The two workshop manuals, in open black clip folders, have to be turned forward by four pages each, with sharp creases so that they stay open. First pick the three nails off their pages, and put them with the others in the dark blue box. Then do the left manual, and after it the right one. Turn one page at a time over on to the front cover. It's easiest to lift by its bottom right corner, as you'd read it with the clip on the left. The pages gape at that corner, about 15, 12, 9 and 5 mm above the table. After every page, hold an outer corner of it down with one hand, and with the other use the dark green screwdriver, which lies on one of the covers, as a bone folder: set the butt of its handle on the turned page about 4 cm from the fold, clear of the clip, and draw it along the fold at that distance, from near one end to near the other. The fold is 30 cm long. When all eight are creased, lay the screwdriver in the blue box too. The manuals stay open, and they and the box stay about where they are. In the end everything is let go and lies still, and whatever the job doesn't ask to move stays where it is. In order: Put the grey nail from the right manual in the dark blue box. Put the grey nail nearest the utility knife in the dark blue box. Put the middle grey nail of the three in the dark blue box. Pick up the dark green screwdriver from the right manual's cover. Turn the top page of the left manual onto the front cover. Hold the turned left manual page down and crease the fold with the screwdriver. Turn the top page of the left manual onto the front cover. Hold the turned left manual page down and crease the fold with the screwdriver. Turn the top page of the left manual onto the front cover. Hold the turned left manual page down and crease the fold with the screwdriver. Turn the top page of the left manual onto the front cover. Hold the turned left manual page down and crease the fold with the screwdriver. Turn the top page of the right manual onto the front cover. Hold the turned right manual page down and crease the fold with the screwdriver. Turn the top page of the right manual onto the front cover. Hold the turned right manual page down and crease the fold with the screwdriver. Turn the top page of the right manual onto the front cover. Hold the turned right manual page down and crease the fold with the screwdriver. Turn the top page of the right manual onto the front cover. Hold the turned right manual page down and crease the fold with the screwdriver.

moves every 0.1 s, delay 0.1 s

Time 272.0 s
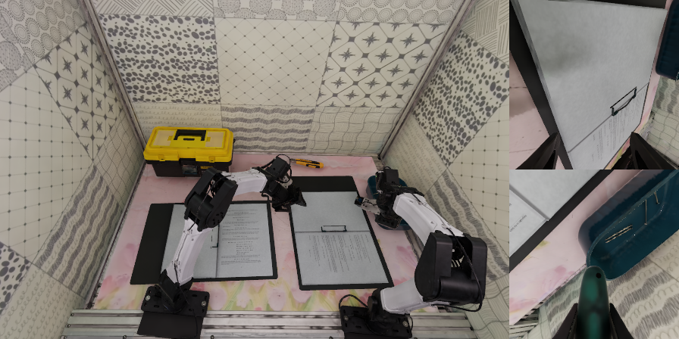C549 R633696362553582521544453576026 L550712379568574496573432495068

R530482531514494500490 L511453479507496489505
R533484532513493499490 L509455477507494488505
R541484532513494499490 L505459468505494488500
R535481532514495498490 L509458476506495489500
R535477536515494497490 L512456479506495487507
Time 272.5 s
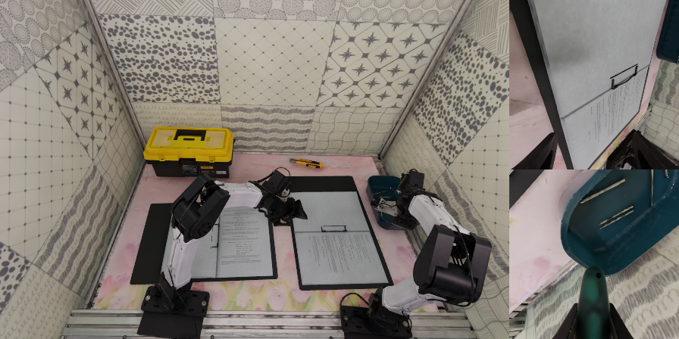C549 R646700361551584519546455577026 L548710364569572496572430498073

R539472539516494496490 L511457478506494487507
R549471539516495496490 L507461468504494487500
R541470537516495495490 L509460476504495488500
R526470535516494494490 L510460477505494487506
R513469534515493494490 L509462477505493487506
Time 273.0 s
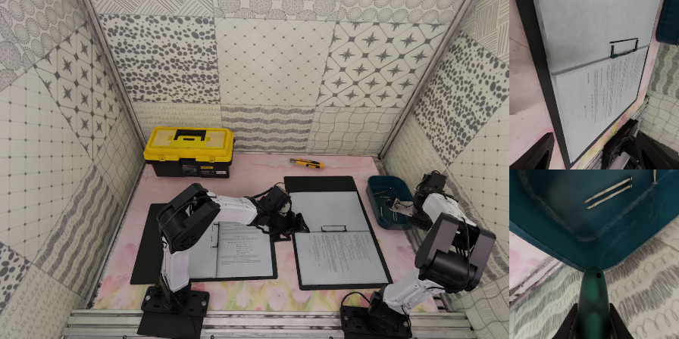C549 R658701363549585520546456577026 L548709351572569498569428501082

R510469532515495494490 L506465467503493487500
R510469531515496494490 L509464477503494488500
R510469531515496494490 L509465479503493489500
R510469531515496494490 L507468478503493490500
R509472528514497495490 L503473468502493492500
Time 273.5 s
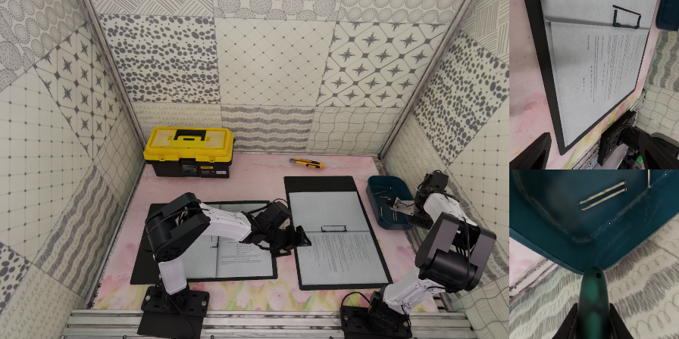C549 R658699366549584524543452577026 L546709337573568500568427505085

R507478521511498496490 L505472476502494492500
R505486512508499497490 L506472479502493492500
R503491506505500498490 L506473482502492492500
R501494502503500498490 L504475480502492492500
R500496500 L505475480501494492500
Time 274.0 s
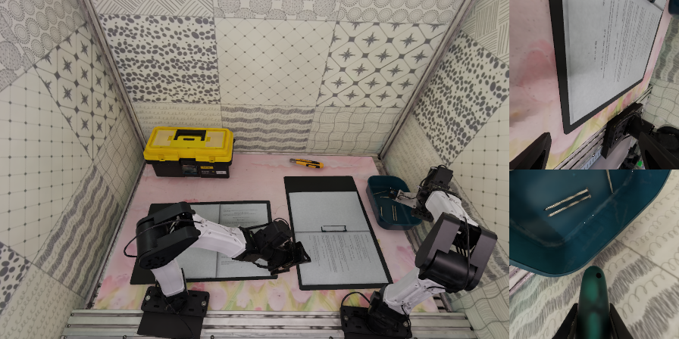C549 R660694372551579533540444573026 L544711323571570500570429507085

R500498499 L506474487501493491500
R500501497 L509475494502494491500
R499504497 L512476496502495490500
R499504497 L514477498502496490500
R499504498 L514479498502496490500
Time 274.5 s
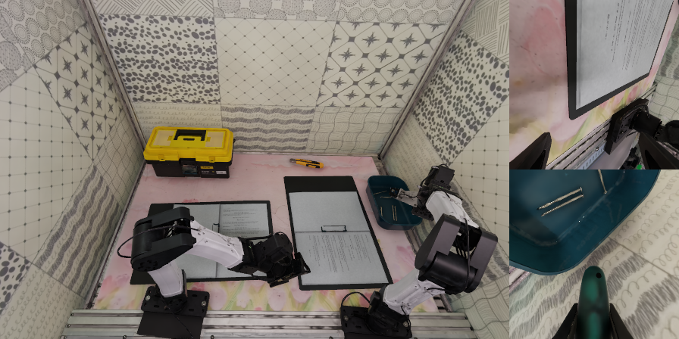C549 R661692372552578534539442572026 L544712318571570502570429510085

R499504497 L514482498502497492500
R499504498 L513484497502497493500
R499503498 L513485497501497493500
L513482499501497492500
L512480501501497492500
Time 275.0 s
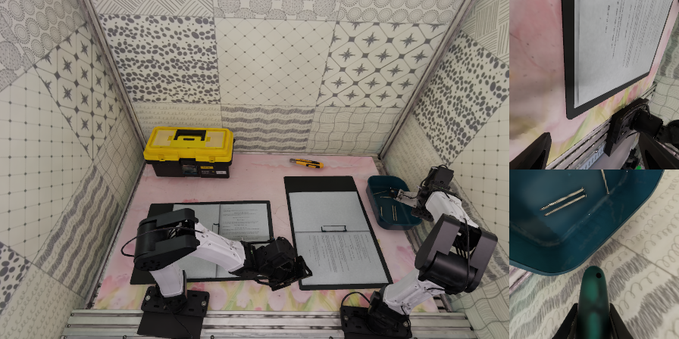C549 R660693372552578534539443572026 L545714316571570503569429510085

L510479502501498492500
L510479502502498492500
L510479501502498492500
L509480501501498493500
L508481501501498493500
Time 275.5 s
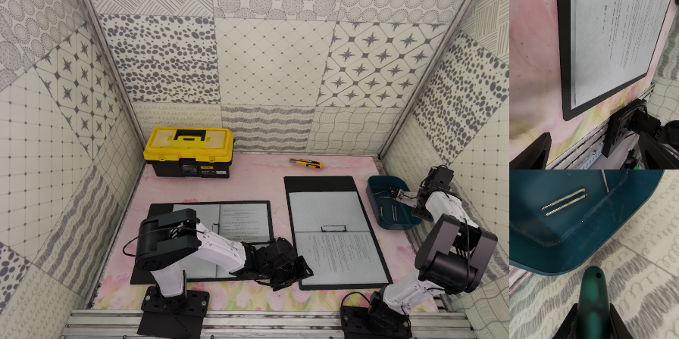C549 R660693372552579534539443572026 L546713316573569504568427510085

L506483502501499494500
L505485501501499495500
L504490501501500497500
L502495500
hold
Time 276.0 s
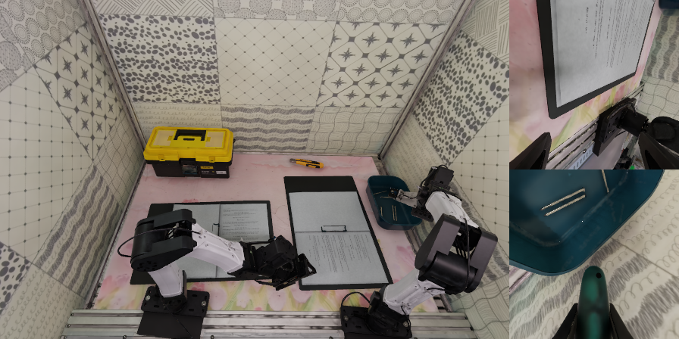C549 R660693372552579534539443572026 L548709316576565506564424511085

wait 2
L505505501
L509511501
L511515501
L508516500
L508514500
L509510501
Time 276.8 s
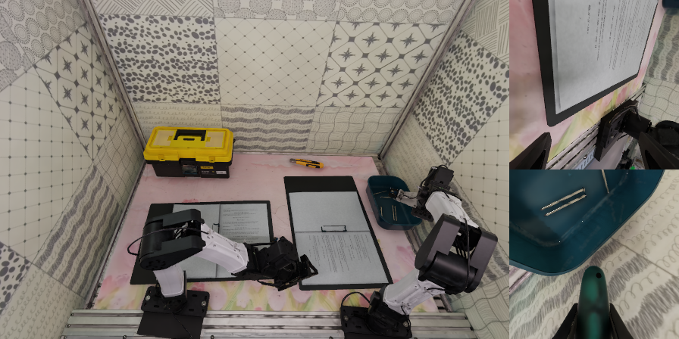C549 R660693372552579534539443572026 L550712316576565506564424511085

L509511501
L508511501
L508510501
L509509501
L508509500
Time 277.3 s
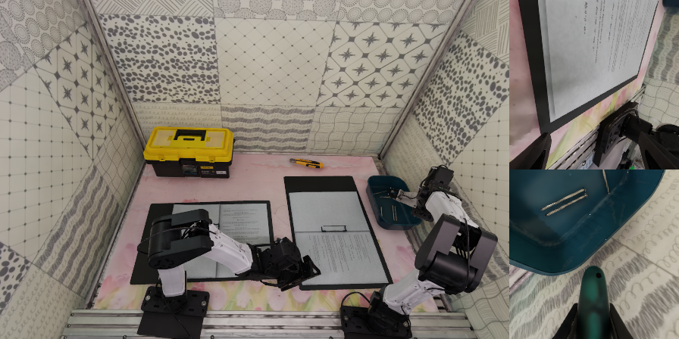C549 R660693372552579534539443572026 L553713317576564506563423510085

L505509500
L503509499
L501508500
L501508500
L501509500
L501509500
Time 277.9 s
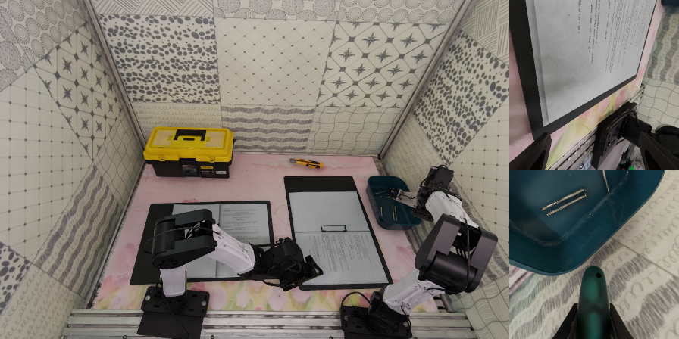C549 R660693372552579534539443572026 L554714317577564506563423510085

L500507500
L500504500
hold
hold
hold
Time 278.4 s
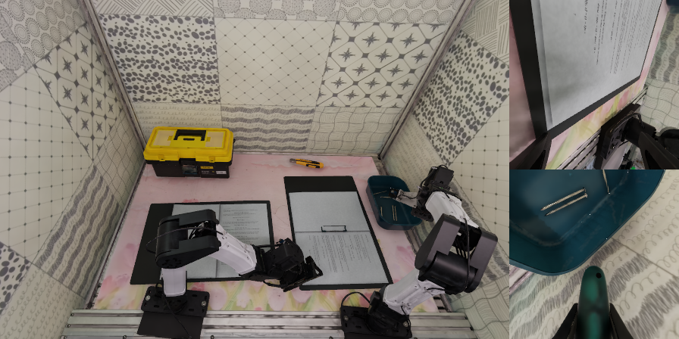C549 R660693372552579534539443572026 L554715317576565506564424510085

hold
L500503500
L501506500
L501509500
L501510500
L500506500
L499503500
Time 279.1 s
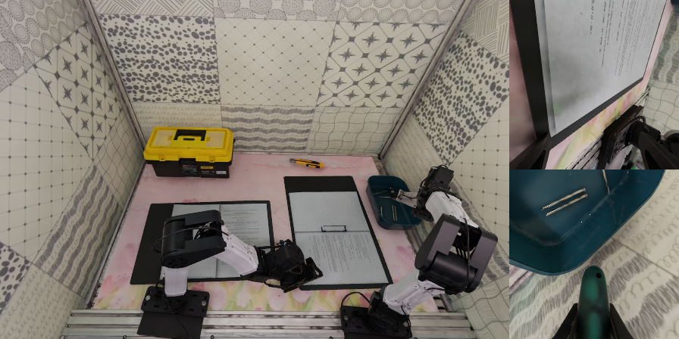C549 R660693372552579534539443572026 L555718317576565506564424510085

L499504500
L501504501
L502503502
L503503503
L503503503
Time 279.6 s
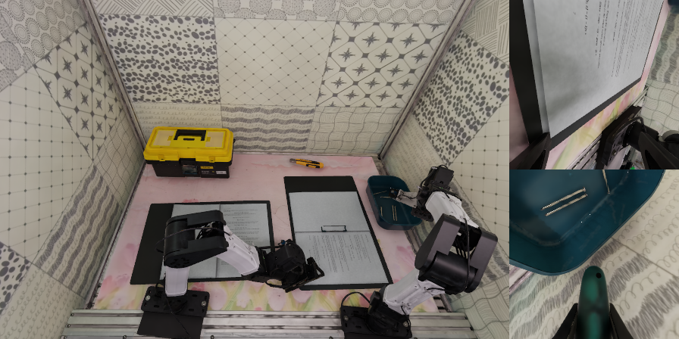C549 R660693372552579534539443572026 L557718317577564506563423510085

L503504504
L501504503
L499504502
L498504501499501502480
L497505501499501502480
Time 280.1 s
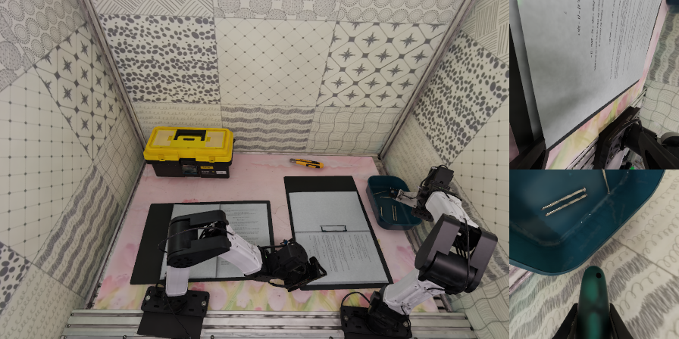C549 R660693372552579534539443572026 L558718318577564506563423510076

L497504501499501502489
L497503501
L497503501
L498502501
L500494502
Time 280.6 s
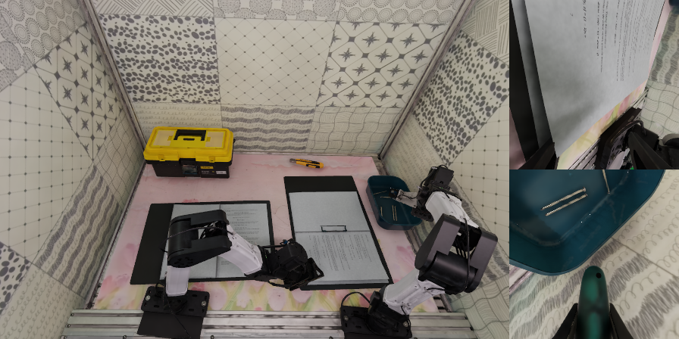C549 R660693372552579534539443572026 L558718318576565506564424511065

L501485503
L502485503
L501485502
L501486501501500497500
L502486501501500497500
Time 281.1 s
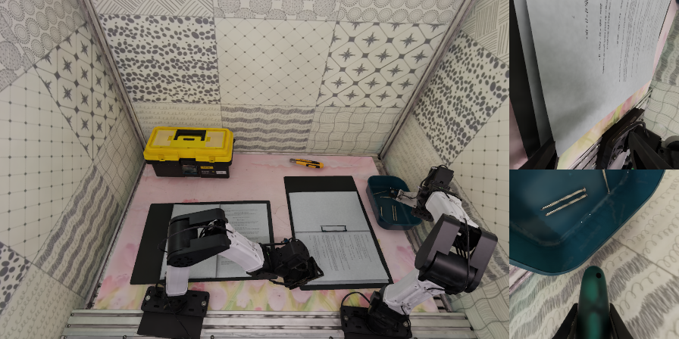C549 R660693372552579534539443572026 L558718318574567504567426511065

L502487501501500496500
L502486501501500496500
L502488501501499496500
L501492501
L500498500
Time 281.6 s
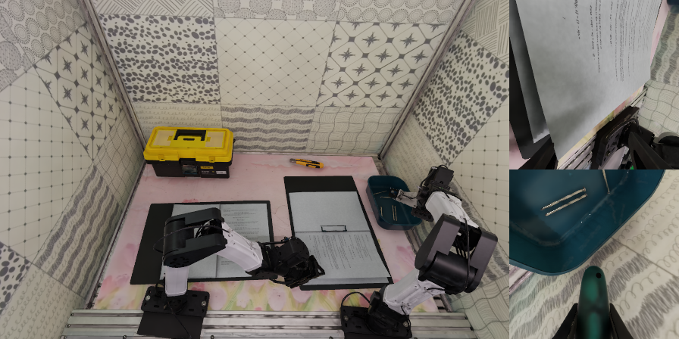C549 R660693372552579534539443572026 L558715319576565505564424510065

hold
hold
hold
L499502500
L498503500
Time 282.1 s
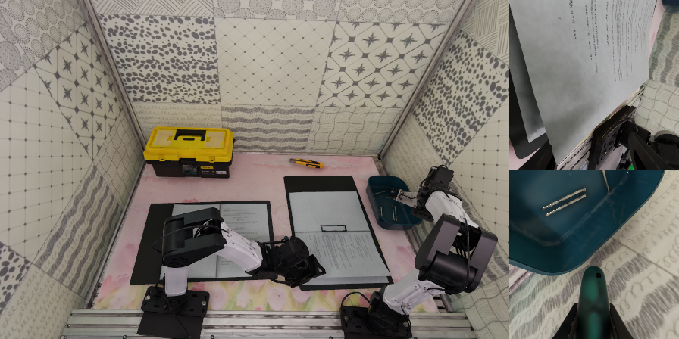C549 R660693372552579534539443572026 L558714319577564505563423510065

L498503500
L499503500
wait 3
L502494503
L505488507
L508478511500499501500
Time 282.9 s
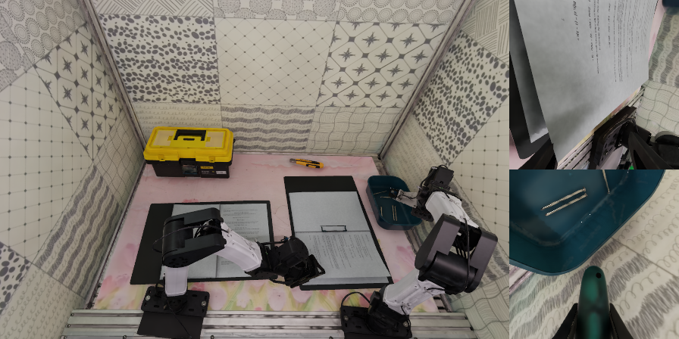C549 R660693372552579534539443572026 L558715319576565505564424511065

L511467516500498500500
L510458522501497499500
L506456525501496500500
L501466522501496501500
L499470523502496503500
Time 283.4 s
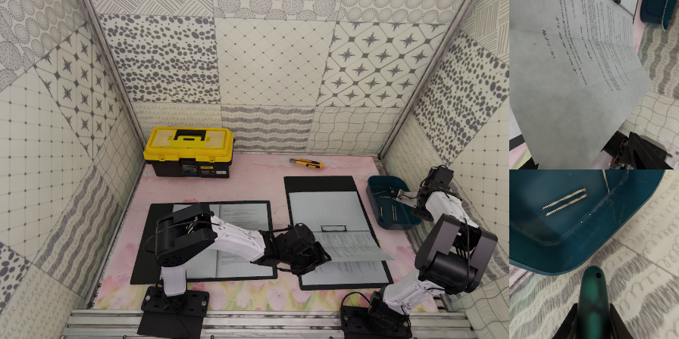C549 R660693372552579534539443572026 L562701327577563510561422514065

L497471526502496504500
L497469530502495503500
L496467535503494502500
L495468537504494502500
L495470538504495503500
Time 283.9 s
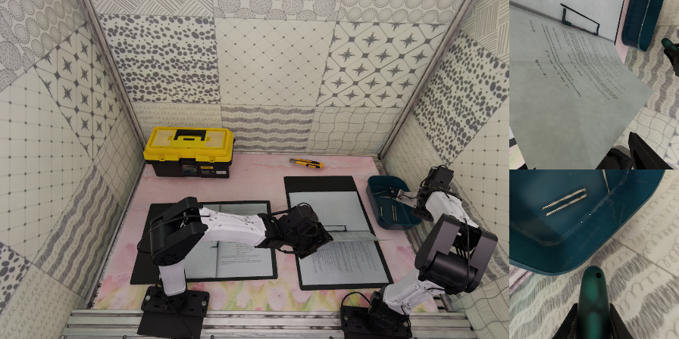C549 R660693372552579534539443572026 L563691339575564518561423518065

L496477529503497503500
L496483530503499504500
L496489532503500505500
L497490539502501505500
L498496530501502505500
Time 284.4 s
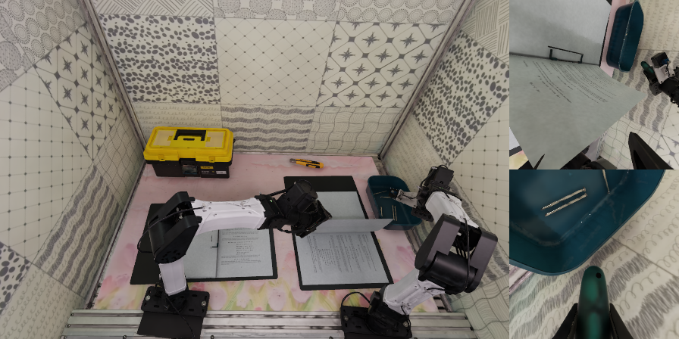C549 R660693372552579534539443572026 L562680354574562526559422519065

L499503529501505506500
L499507529501508507500
L501507537501510507500
L499506530501509506500
L499510528501511505500
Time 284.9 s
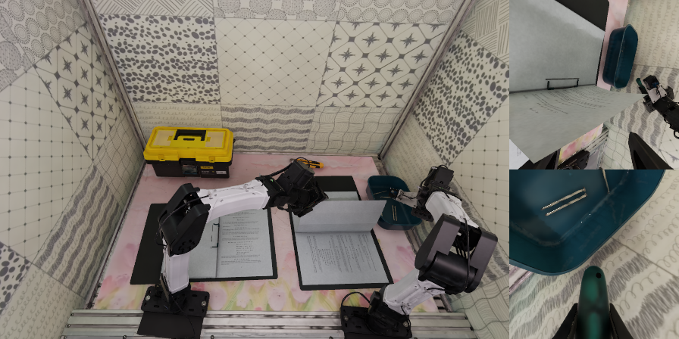C549 R660693372552579534539443572026 L561679370571564527563424516065

L500514526500514506500
L502516533500515506500
L500515527500513505500
L498520524500513505500
L499524522500515504500
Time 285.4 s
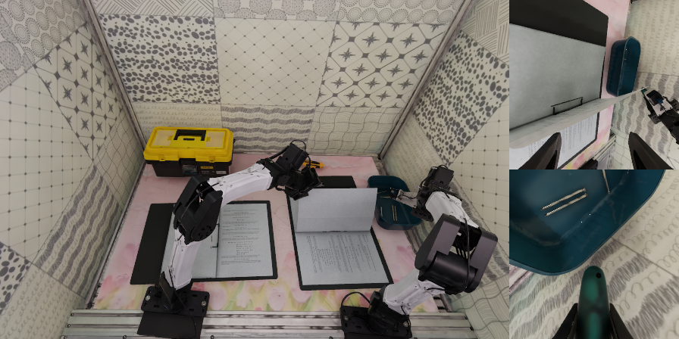C549 R660693372552579534539443572026 L560682384571567522567427508065

L502527528501516504500
L500524522500513503500
R485501499499502501490 L498528519500513503500
R471501498499504501490 L500530517500514503500
R458501497499505502490 L502534522501515502500
